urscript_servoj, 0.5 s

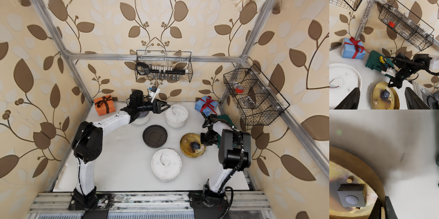R joints -10 102 63 -49 0 0, 303 -354 36, 2 1 -100, -17 -99 -1, 6. L joints -30 118 93 16 47 -24, 440 -91 276, 21 -97 -12, -82 -24 52, 66. Camera -117 -52 863, 66 -3 -75, -3 -100 2
servoj([-0.1692, 1.7828, 1.0942, -0.8594, -0.0055, 0.0058]) # right
rq_move(238) # right
servoj([-0.5235, 2.0661, 1.6186, 0.2739, 0.8257, -0.4223]) # left
rq_move(74) # left

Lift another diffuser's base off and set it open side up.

servoj([-0.1682, 1.7818, 1.0928, -0.8632, 0.0047, -0.0022]) # right
rq_move(191) # right
servoj([-0.4890, 2.0484, 1.6139, 0.1771, 0.8227, -0.4156]) # left
rq_move(77) # left
